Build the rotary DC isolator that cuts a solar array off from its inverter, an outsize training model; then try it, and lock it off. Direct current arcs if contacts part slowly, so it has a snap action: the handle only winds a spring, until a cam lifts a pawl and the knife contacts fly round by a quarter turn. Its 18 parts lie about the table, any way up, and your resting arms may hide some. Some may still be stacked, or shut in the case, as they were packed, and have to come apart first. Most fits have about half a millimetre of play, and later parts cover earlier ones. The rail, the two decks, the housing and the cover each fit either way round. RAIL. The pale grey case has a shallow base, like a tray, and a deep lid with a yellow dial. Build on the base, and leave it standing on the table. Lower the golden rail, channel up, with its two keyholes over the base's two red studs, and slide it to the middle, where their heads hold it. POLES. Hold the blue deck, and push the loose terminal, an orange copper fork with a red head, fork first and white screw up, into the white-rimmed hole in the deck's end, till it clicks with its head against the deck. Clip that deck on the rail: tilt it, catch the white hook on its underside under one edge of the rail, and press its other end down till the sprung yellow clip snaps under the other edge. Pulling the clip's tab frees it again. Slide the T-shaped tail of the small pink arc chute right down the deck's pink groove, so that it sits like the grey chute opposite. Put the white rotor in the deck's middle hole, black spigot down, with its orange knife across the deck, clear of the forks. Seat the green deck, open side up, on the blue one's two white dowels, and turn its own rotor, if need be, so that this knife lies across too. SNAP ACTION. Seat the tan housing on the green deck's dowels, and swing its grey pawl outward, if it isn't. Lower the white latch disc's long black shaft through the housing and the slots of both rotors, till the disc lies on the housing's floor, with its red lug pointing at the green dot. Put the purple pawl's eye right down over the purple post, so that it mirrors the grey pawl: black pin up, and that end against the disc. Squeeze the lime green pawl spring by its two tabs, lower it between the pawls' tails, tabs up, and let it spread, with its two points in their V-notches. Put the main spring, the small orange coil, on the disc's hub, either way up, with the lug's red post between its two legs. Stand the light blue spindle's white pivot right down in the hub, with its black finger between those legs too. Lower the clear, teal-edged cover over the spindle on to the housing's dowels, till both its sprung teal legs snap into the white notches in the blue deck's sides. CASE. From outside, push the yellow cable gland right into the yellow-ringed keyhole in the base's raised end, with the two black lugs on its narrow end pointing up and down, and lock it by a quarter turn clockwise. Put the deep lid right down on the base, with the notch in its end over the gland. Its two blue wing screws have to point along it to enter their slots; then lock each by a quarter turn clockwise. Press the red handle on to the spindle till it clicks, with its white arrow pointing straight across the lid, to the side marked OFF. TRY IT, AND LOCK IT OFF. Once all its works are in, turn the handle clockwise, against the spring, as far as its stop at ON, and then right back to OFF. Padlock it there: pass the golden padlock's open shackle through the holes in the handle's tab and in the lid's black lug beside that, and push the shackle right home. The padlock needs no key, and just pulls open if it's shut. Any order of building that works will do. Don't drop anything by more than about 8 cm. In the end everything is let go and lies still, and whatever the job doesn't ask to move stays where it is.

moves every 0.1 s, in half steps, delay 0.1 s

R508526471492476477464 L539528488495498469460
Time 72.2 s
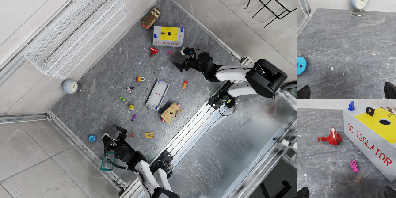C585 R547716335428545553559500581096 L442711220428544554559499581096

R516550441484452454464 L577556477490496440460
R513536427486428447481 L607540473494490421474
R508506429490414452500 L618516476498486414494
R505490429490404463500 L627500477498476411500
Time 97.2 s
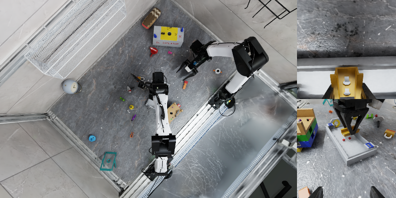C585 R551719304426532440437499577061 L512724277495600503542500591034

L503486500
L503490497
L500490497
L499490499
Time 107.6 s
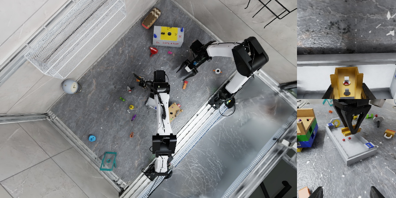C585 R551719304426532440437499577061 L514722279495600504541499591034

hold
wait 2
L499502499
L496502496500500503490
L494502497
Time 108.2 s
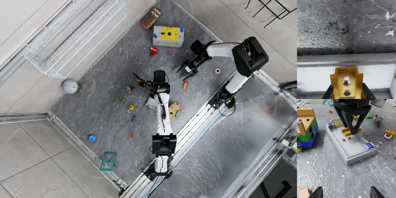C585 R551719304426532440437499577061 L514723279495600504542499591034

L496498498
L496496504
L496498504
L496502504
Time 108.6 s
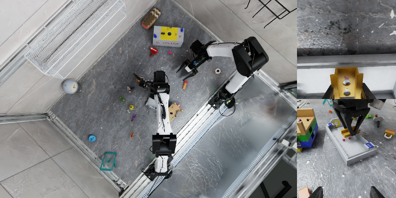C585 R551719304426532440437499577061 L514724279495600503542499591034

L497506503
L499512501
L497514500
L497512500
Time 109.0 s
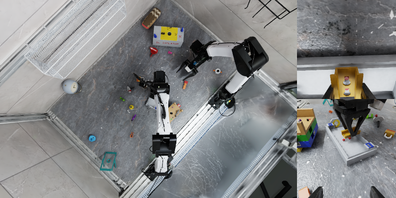C585 R551719304426532440437499577061 L514724279495600504542499591034

L497512500
L499512499
L497512500
L497512500
L497512500
L497512500
L497512500
L497512500
L497512500
L497512500
L497512500
L497512500
L501504499499500501490
L504496499
L504488499
L504480502
L504472504
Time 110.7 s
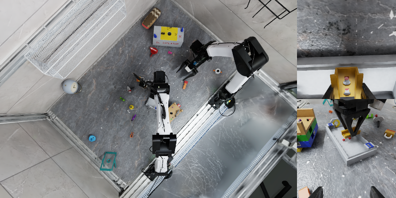C585 R551719304426532440437499577061 L514724279495600504542499591034

L505468509
L506474506
L504484499
L499496496
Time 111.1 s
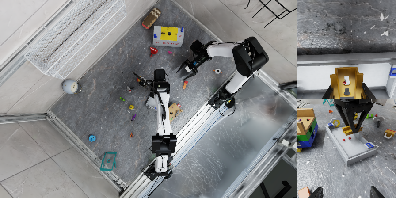C585 R551719304426532440437499577061 L514721280495600504542498591034

L494500497500498500490
L494504494
L496510490
L496504493501500501490
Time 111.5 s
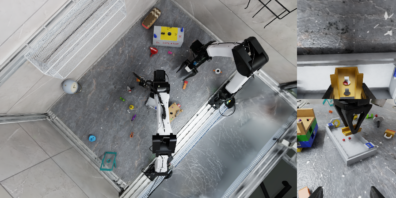C585 R551719304426532440437499577061 L514723279495600503542500591034

L497490503
L496486504
L496486504
L497486506
L496486504
L496486504
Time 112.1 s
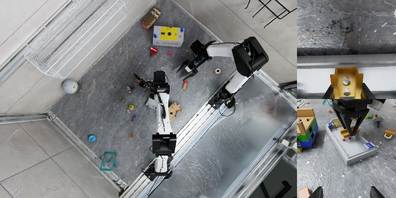C585 R551719304426532440437499577061 L514724278495600502542500591034

L497486506
L496486504
L496486504
L497486503
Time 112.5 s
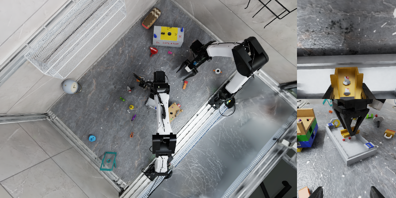C585 R551719304426532440437499577061 L513724279495600503542500591034

L499488501
L500490500
L501494499
L501496499
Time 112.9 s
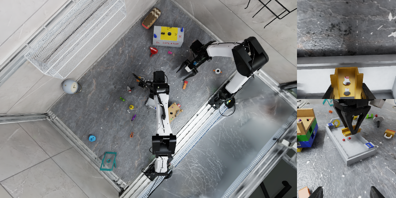C585 R551719304426532440437499577061 L513723279495600504542498591034

hold
hold
hold
hold
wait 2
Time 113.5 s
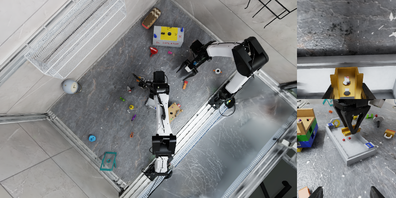C585 R551719304426532440437499577061 L513723279495600504542499591034

hold
hold
L501492499
L500488492500500497490
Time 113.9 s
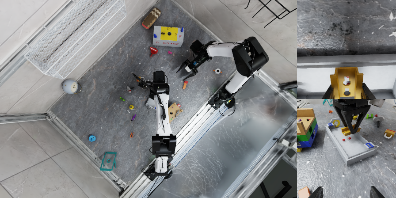C585 R551719304426532440437499577061 L513722279495600504542499591034

L500494492
L502504490
L502516490
L503522489
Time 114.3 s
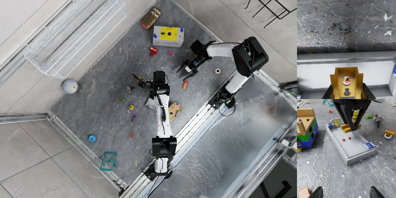C585 R551719304426532440437499577061 L513720278495600505542498591034

L502520493
L503516497
L503514497
L503514497
L503514497
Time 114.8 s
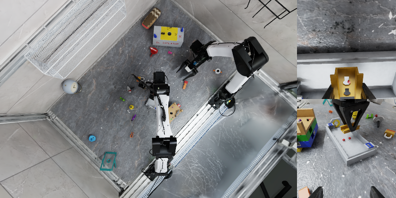C585 R551719304426532440437499577061 L513721278495600504542499591034

L503512497
L501510499
L501506499
hold
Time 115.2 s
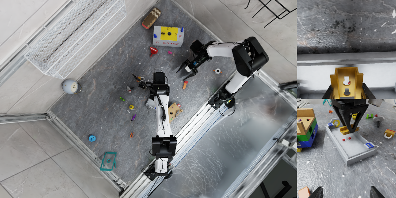C585 R551719304426532440437499577061 L513722277495600504542499591034

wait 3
L500502500
L503504503
L506504503
L507506504
L508506506
L507508507
L507508507
L507508507
L507512507
L505514509
L503518509
L503524509
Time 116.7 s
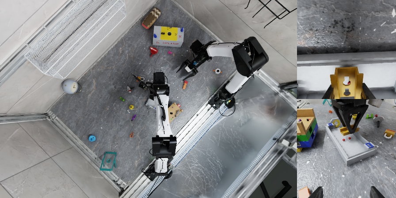C585 R551719304426532440437499577061 L513722278496600504542498591034

L503530506
L501534501
L503536497
L503534494493500498490
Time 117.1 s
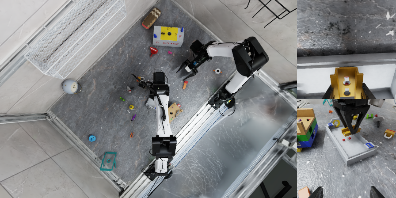C585 R551719304426532440437499577061 L513723279496600506542496591034

L504530496493500498490
L504528496494500500490
L504528496494500500490
L504528496494500500490
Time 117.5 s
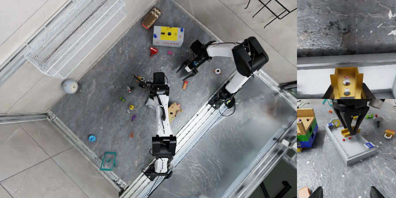C585 R551719304426532440437499577061 L513724279496600506542496591034

L503526494493500501490
L502522493494500500490
L500522494494500500490
L500522494494500500490
L500522494494500500490
L500520494494500500490
L500520494494500500490
L500520494494500500490
L500520494494500500490
L500520494494500500490
L500520494494500500490
L503512492490498495490
L506504489487498493490
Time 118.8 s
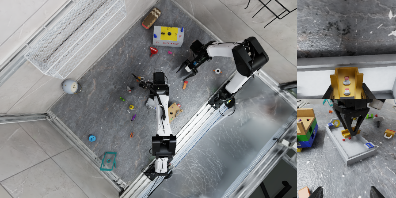C585 R551719304426532440437499577061 L513724279496600506542496591034

L510496493486498491490
L513488496490500490490
L513488496493500490490
L513490496496500490490
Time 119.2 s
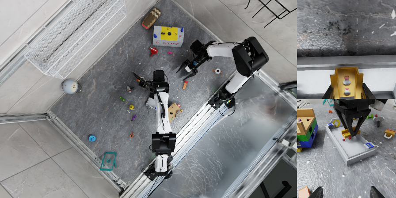C585 R551719304426532440437499577061 L514724279497600502542500591034

L513494496497500491490
L511500497499500493490
L511506497499500493490
L511512495499500493490
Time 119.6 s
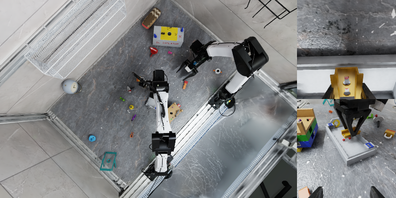C585 R551719304426532440437499577061 L514724279497600501542500591034

L511512495499500493490
L511512495499500493490
L511512495499500493490
L511510495499500493490
L510510496499500493490
L511512495499500493490
L511512495499500493490
L511510495499500493490
L510510496497500491490
L510512496497500491490
L511510495499500493490
L513510496499500493490
L511510495499500493490
L511506495496500493490
L512500492496500493490
L512494492496500493490
L512490492496500493490
L513484493496502493490
L513480493497502491490
L513480493497502491490
L510480493499500493490
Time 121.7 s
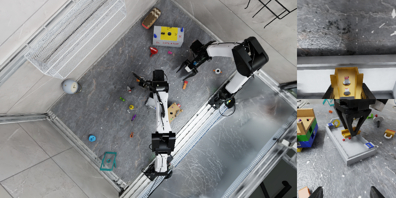C585 R551719304426532440437499577061 L514724279498600501542500591034

L511480495499500493490
L510480496
L510480496
L510480496
L509482495
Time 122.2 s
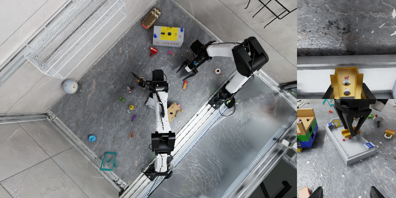C585 R551719304426532440437499577061 L514724279500600501541500591034

L506482497
L498482504
L494484508506502506490
L494488508506502506490
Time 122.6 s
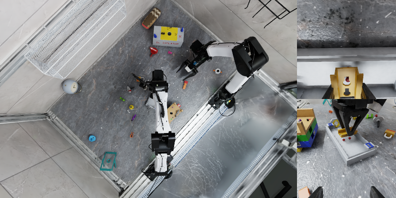C585 R551719304426532440437499577061 L516723278504600498541500591034

L496490507504502504490
L494490506504500504490
L494490506
L494492503
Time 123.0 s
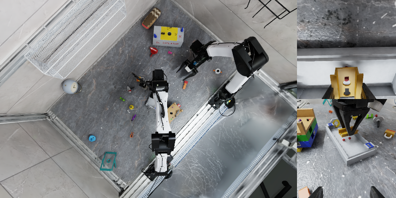C585 R551719304426532440437499577061 L516723278503600499542500591034

L496492501
L499494501
L499492501
L500494500
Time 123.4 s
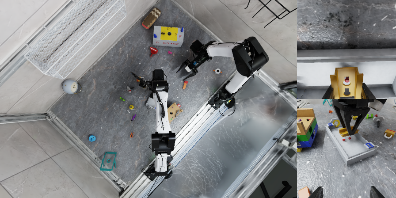C585 R551719304426532440437499577061 L515723278502600499542500591034

L500494500
L500494500
L500494500
L500494500
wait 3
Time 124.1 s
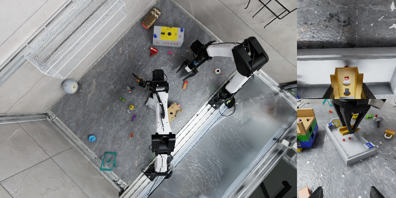C585 R551719304426532440437499577061 L515721278502600500542499591034

L501504499
L501504499
L500504500
L501504499
L501504499
L500504500
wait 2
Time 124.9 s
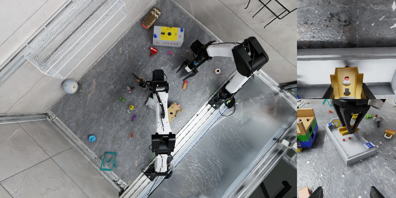C585 R551719304426532440437499577061 L515722278502600500542500591034

hold
L499508501
L498512504501502501490
L498518504
L499522501
L500524500497502503490
L499526499
